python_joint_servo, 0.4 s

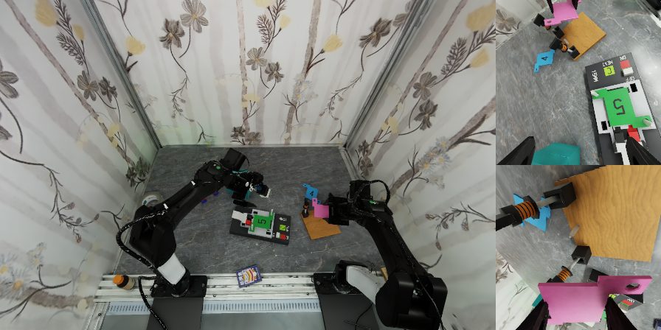R joints -8 61 44 -49 -21 88, 244 -279 136, 41 30 -86, -91 9 -40, 53. L joints -33 95 83 -49 34 76, 282 9 215, 3 -67 -74, -87 35 -35, 88. Camera -130 52 908, 63 -1 -78, -2 -100 0
right.servo_j([-0.134, 1.060, 0.768, -0.864, -0.360, 1.530])
right.gripper.move(0.053)
left.servo_j([-0.577, 1.655, 1.446, -0.856, 0.591, 1.324])
left.gripper.move(0.088)

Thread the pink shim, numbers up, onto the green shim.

right.servo_j([-0.122, 0.970, 0.789, -0.740, -0.562, 1.290])
right.gripper.move(0.047)
left.servo_j([-0.417, 1.668, 1.442, -0.675, 1.034, 1.503])
left.gripper.move(0.094)
